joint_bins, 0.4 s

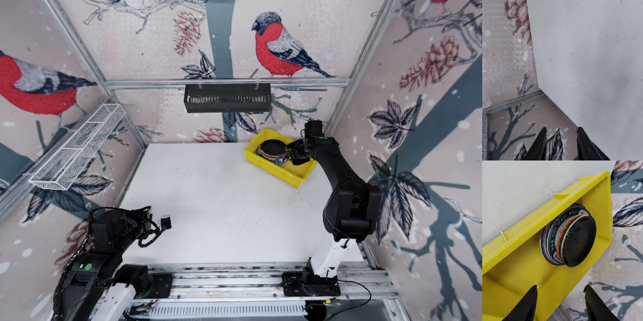R joints -3 107 95 -43 -15 -113, 484 -285 195, 56 25 -79, 72 34 61, 50. L joints -4 22 26 -38 -2 88, 218 297 175, 82 0 -57, -57 1 -82, 30. Camera -52 -56 795, 64 0 -77, -1 -100 -1

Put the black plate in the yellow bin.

done
